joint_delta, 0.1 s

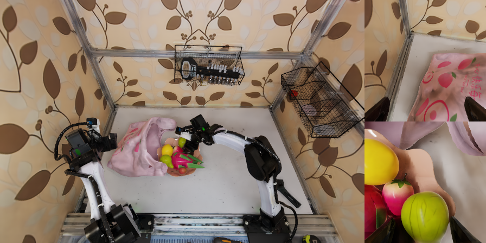R joints 38 123 92 -26 -15 -34, 391 56 82, 25 53 -81, 95 -27 12, 71. L joints 35 62 54 -30 27 15, 307 430 254, 84 4 -55, 10 -99 7, 93. Camera -140 83 917, 63 -1 -77, 0 -100 1

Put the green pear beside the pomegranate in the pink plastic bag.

R508529520520516506499
